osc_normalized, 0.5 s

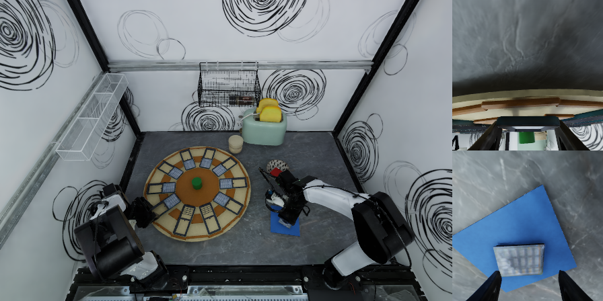R 227 -194 40, 3 -3 -100, 81 -59 5, 63. L 236 373 50, 35 -35 -87, 76 65 5, 54. Camera -123 66 885, 64 0 -77, 0 -100 0

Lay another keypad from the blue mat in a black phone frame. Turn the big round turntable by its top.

[0.004, 0.001, 0.003, 0.001, -0.009, -0.002, -0.33, 0.003, 0.004, 0.000, 0.007, -0.005, -0.002, 0.10]
